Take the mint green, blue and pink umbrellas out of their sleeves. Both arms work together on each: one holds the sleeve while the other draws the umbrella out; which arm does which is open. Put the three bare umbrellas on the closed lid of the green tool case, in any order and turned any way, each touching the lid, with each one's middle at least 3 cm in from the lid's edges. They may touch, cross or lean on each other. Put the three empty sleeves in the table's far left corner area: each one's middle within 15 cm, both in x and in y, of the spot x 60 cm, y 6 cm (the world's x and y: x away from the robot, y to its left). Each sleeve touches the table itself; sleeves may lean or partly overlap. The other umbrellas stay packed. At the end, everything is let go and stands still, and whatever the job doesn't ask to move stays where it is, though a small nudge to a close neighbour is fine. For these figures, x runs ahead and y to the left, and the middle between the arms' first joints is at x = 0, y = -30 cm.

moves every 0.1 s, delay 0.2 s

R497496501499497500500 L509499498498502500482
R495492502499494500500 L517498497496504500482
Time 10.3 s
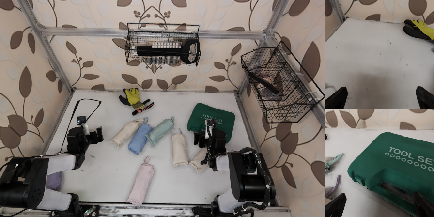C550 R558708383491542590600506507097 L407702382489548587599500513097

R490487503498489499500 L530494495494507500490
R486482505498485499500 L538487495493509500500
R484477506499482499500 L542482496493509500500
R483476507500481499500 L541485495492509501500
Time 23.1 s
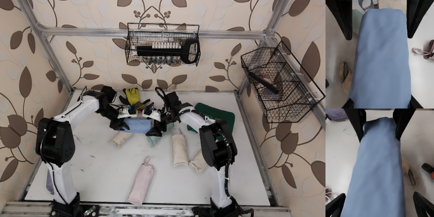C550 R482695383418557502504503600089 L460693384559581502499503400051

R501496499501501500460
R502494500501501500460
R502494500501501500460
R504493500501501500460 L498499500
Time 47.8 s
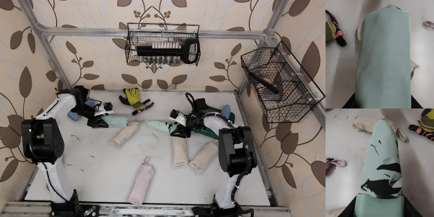C550 R515700380423562515527510596052 L431693390557581513513506401050

R529472525511529502490 L483513522496483499500
R529470526512529502490 L482516523495482499500
R529469527512529502490 L481518523495482499500
R531469527512529502490 L481520522494482500500
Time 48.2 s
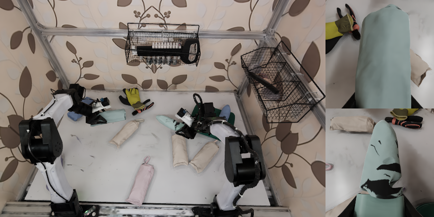C550 R524700383431564535552510585052 L426692396556580523528508404050

R532469527513530501490 L480521522494482500500
R533469527513530501490 L480521523494482501500
R533467527514530500490 L479522523495481501500
R535466528514530500490 L478521524495481502500
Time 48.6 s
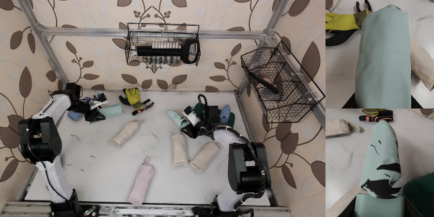C550 R533700386445565552574509567052 L421693402553579531543506410050

R536464528514531500490 L477520525496481502500
R537464527515531499490 L477521525495481501500
R538464526515531499490 L476521526496480501500
R539463526515531499490 L476519527496480502500
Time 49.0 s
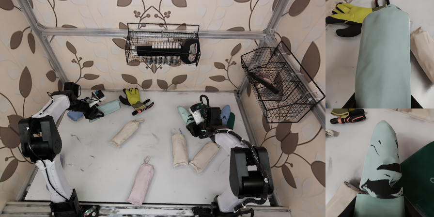C550 R542700389463567564589507544052 L417695407548579538557505418050

R539462526515532499490 L476516528498480502500
R539461526516532498490 L475516529498480502500
R540459526516533498490 L474516529498480502500
R540458528517532498490 L474516530498480502500
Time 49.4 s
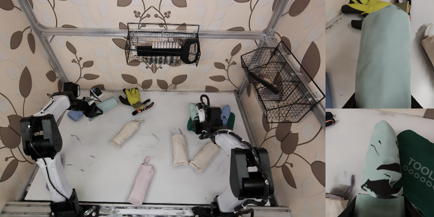C550 R552701391485569570598503518052 L412698413542580544570503428050

R540457529517532498490 L474515529498480502500
R539459530516532498490 L474515529499480502500
R534472526515528498490 L475519527499481502500
R530485522514525498490 L475524526499481502500
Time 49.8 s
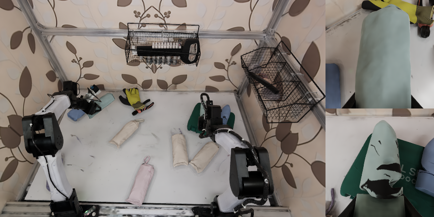C550 R561699394507568573600500490052 L407699419534580549580502441050

R521496517513517498490 L479533521498485502500
R515497517514512498490 L483536516499489502500
R510494515515507498490 L486536512499492503500
R508490515515506498490 L488534508499494503500
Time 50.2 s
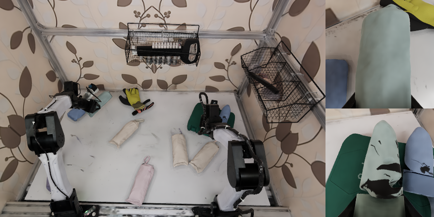C550 R568703396522568570596498471052 L403704424527580553588502452050

R507486517515505498490 L489534506498495503500
R507482516514504498490 L491531504498496502500
R506484513513504498490 L491530502498496502500
R506486511512503498490 L492529501497497502500
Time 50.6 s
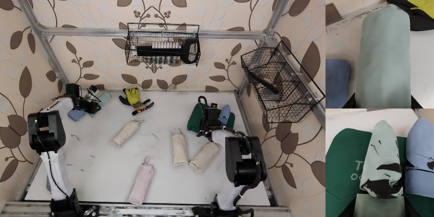C550 R569708396524566571595498469052 L401708426525580555589503455050

R506488510511503498490 L492529501497497502500
R506490509509503498490 L492530501497497502500
R506493507508503498490 L492531500497497502500
R506494506507503498490 L492530500497497502500
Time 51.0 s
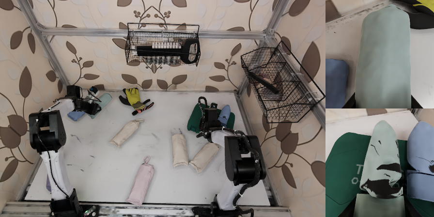C550 R569708398524564573595500469052 L401711426525579555589503455050

R506494505507503498490 L492527500497497502500
R506494504506503498490 L492524500497497502500
R506494503505503497490 L492522500497497502500
R506494502505503497490 L492522499496497502500
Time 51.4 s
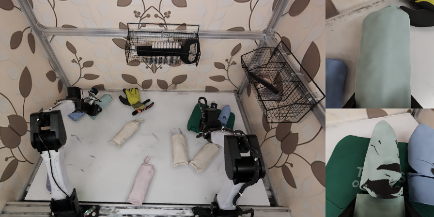C550 R568708399524562575595501469052 L401713426525579556589503455050

R506494502504503497490 L492523499496497502500
R506494502504503498490 L493520498496497502500
R505494502503503498490 L495512499498498501500
R503494502503502499490 L498503500
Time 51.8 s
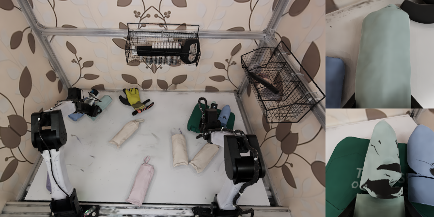C550 R569708399525560576595501468052 L400716426524581554590503456050

R502494502 L499498501
R500495503
R499495503
R499495503
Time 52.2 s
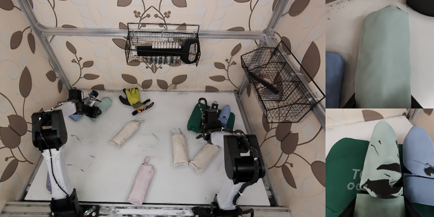C550 R570708399528559575594499465052 L399719426522581554590504457050

R499495503
R499495503
R499495503
R499495503
R499496502 L501498500
R499496502 L501498500
R499497502 L501498500
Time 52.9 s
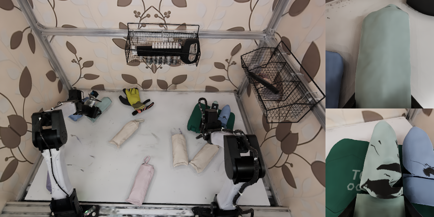C550 R570708399528559576594500465052 L399719426522581554590504457050

R499497501 L501498500
R499498501
R499498501
R499498501 L501498501
R499498501
R499498501 L501498501
R500495501500500500514 L501495500500500500521
R500492500500500500512 L501493500500500500521
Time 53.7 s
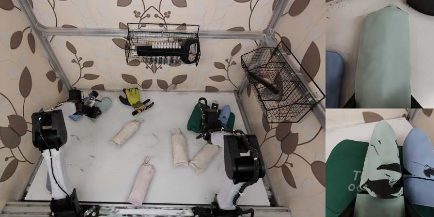C550 R570708399528559576594500466052 L399719426522581554590504457050

R499477499500500500511 L500476499500500500514
R499465496 L500460499
R496461493497496499500 L504446492
R493467488494493499500 L508434488503500501500
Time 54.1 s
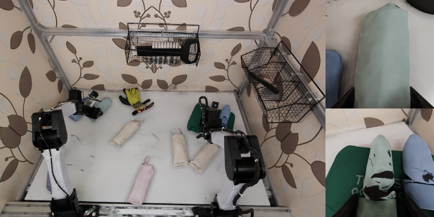C550 R570703401528556578594502466063 L399719425522582552590502457070

R489490484491489499500 L516446477503499501500
R487509483488486498500 L523466467
R486519484487484498500 L526490460
R485521485488484498500 L529501462
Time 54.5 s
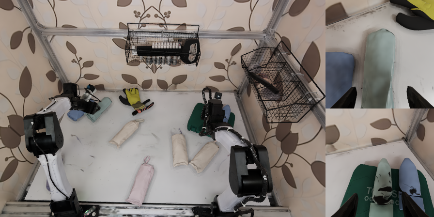C550 R568686402524550584596504471063 L400702421522580555591504459070

R485519485489483499500 L527499467501498501500
R487517484490484499500 L525492469503497502500
R490519484490487499500 L517487482505497502500
R489521483490487499500 L516486484506498502500
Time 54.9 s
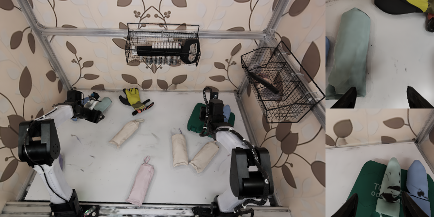C550 R564686402512551585599502485063 L410705406523584550591500458070

R488522483490486499500 L517489481506497502500
R487521483490485499500 L522494470504497502500
R490520484491488499500 L519493479503498502500
R489519483491487499500 L518491481504498502500
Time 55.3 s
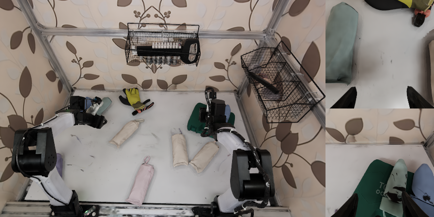C550 R561686402502551586600502496063 L415703396521583552591501460070

R488520483491486499500 L517492480504497501500
R487519483491485499500 L520495469503497501500
R490520483491487499500 L517494478503498501500
R489520483490487499500 L517493480504497502500
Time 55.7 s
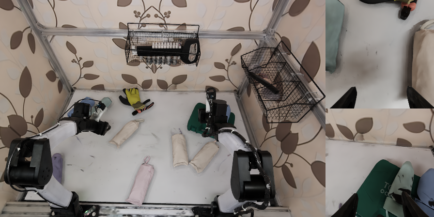C550 R558685401493551586600500508063 L422703387521583552592502460070

R488519483490486499500 L517494478504496502500
R486518483490484500500 L520497469502496502500
R489516484491487500500 L516496478502497501500
R488514485492487500500 L515495479503496501500
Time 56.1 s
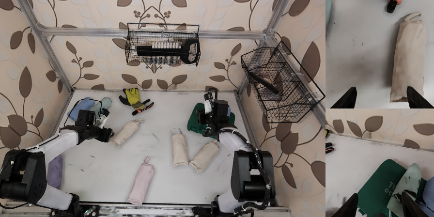C550 R556686400484552584598499519063 L429703377521582553592503460070

R487512486493486500500 L515498475502495502500
R485511486493484500500 L520500467501496502500
R489511488493487500500 L515498476501496501500
R488510488493487500500 L512499477501495501500
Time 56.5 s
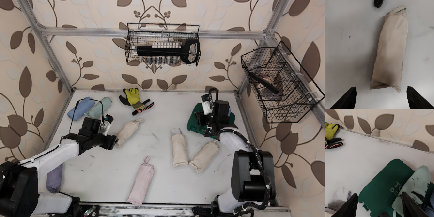C550 R553687399475553581595499530063 L436702368521582554592503460070

R487512487492486500500 L511502473500494502500
R486514487491484500500 L516503465500495503500
R489515487491487501500 L512501473500495502500
R488518487490487501500 L509501475500493503500
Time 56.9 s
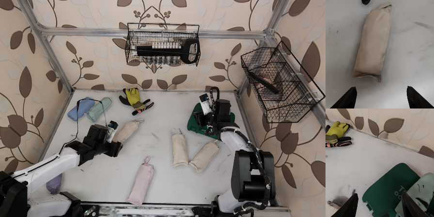C550 R550685399467552578591497541063 L443702359521581555592503460070

R486521485489486501500 L509502473500492503500
R485521486489484501500 L514503465500493503500
R488520486489487501500 L507503474500494503500
R488520486490486501500 L505503476501492503500
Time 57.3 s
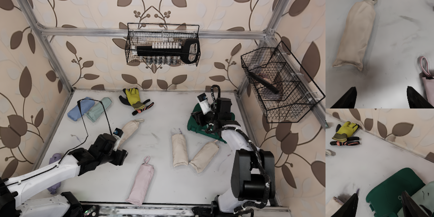C550 R547683398458552575586496551063 L450701349522581555592503460070

R487520485489485501500 L506503475501491504500
R486520485489484501500 L513502466501493504500
R488520485489487501500 L506501476502493503500
R488520483489486501500 L505500480502491503500
